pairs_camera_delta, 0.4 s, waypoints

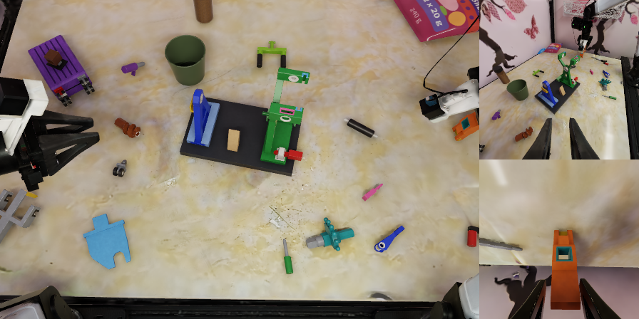R 454 -82 719, 37 37 85, -3 -91 41, 44. L -212 -38 541, 85 -28 45, 46 81 -36, 22. Camera 712, -1 -41 -91

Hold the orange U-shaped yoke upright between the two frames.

R: position x=-1 y=-3 z=-19 rotation rx=-1.0 ry=-0.5 rz=+0.1 grip=-44 | L: position x=+0 y=+0 z=+0 rotation rx=+0.0 ry=+0.0 rz=-0.1 grip=+1
